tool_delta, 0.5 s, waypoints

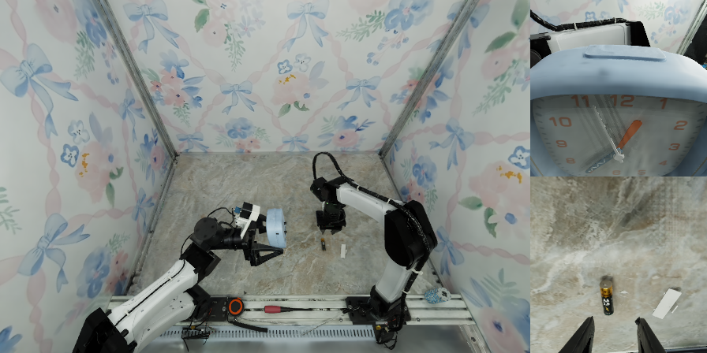R 243 807 378, 6 98 -17, 100 -7 -6, 33. L 32 568 249, 99 -12 -2, -6 -35 -94, 90. Camera 875, 0 77 63, 100 0 0

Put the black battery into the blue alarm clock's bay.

R498490548506495495499 L500500500500500500459
